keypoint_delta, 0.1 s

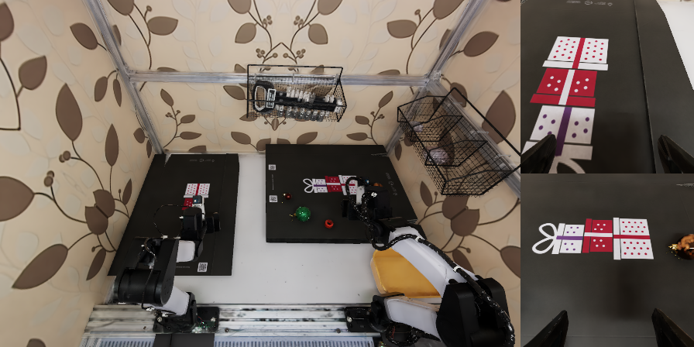R 352 746 477, 1 65 76, 100 -2 1, 76. L -219 840 477, -3 57 82, 100 -2 5, 93. Camera 885, 1 77 64, 100 -1 0

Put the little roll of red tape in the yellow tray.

R470482494502538456490537464
